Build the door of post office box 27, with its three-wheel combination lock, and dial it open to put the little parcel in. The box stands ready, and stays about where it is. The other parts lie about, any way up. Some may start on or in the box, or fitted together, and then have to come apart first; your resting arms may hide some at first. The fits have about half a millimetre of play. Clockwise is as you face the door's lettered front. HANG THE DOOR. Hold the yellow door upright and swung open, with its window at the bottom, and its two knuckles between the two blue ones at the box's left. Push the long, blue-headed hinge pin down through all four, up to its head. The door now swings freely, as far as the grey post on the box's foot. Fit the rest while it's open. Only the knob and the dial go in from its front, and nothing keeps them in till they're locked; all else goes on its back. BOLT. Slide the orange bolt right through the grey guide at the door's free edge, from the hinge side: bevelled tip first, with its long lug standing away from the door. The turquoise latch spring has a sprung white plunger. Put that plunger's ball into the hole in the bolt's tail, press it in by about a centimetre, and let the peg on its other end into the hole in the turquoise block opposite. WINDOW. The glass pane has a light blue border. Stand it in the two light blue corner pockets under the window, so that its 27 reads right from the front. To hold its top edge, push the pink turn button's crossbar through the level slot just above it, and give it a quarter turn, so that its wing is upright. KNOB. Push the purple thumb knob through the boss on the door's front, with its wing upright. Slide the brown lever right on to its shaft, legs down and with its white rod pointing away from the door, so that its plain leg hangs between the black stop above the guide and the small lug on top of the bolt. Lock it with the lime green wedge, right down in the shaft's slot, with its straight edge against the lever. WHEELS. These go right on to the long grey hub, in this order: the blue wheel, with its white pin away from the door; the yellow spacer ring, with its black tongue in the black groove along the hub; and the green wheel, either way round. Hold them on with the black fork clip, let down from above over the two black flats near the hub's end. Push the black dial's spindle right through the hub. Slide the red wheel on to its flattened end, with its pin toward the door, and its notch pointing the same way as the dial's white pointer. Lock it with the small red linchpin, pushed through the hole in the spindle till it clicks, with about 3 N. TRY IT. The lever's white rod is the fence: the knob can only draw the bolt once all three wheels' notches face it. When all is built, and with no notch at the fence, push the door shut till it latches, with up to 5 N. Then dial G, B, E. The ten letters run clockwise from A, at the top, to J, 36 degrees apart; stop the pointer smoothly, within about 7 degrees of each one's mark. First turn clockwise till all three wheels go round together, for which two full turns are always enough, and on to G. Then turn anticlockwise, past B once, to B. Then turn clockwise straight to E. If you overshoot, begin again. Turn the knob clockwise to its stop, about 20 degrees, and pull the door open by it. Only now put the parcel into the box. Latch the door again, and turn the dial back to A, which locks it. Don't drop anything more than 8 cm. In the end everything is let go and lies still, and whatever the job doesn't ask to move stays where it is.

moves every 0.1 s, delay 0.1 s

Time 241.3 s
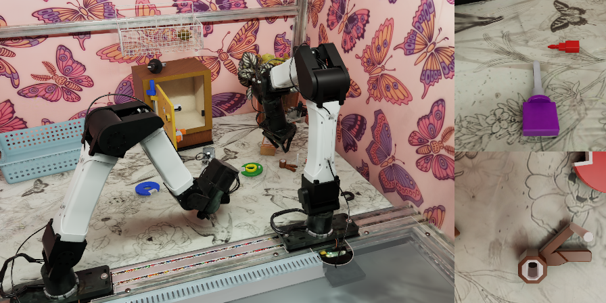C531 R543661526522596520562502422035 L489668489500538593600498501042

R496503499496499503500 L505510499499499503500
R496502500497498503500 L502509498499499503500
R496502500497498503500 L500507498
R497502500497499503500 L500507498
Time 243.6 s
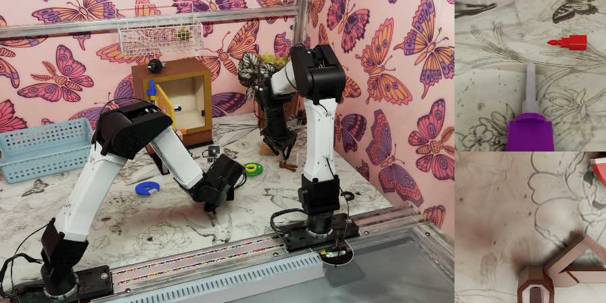C531 R544669528519597516564500423035 L491674497496545589600500504042

R502513501 L499507511496502500500
R503514500 L500507510497502500500
R503513499 L499507509
R502512499 L499506508
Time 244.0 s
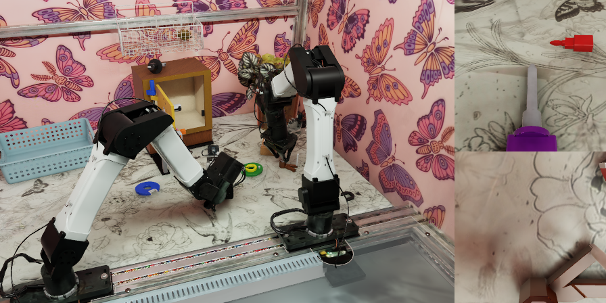C531 R544672528519597516564500423035 L491675499496547588600499504042

R502511499 L499505508
R502509498 L499503507
R502508497 L500502506
R501507497 L500501505
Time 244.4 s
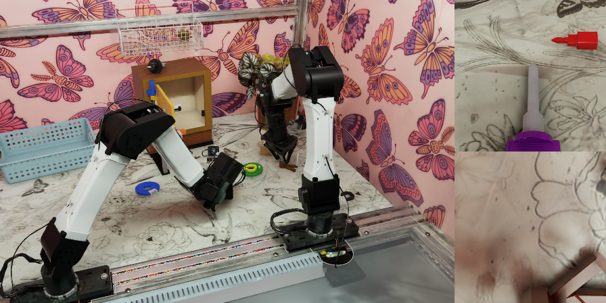C531 R545673529519597517564501423035 L491677500496548588600500504042

R501507497 L500500504
R501507496 L500500504
R501506496 L500500504
R501505496500499500465 L500500504500501499460
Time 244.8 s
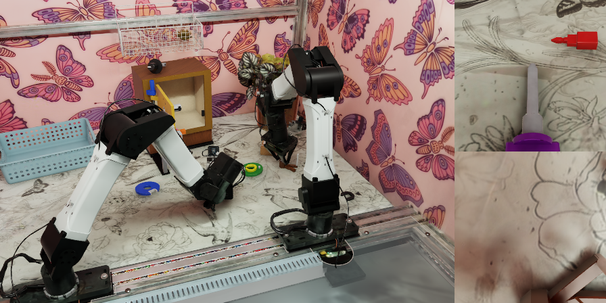C531 R545674529519597517564501423035 L491677501497548588600500504042

R500502499500499500465 L500500503500501499460
R500501500500500500479 L501500501500501499473
R500501499500500500479 L501500500500500499473
R500501499500500500479 L500500499500500500473
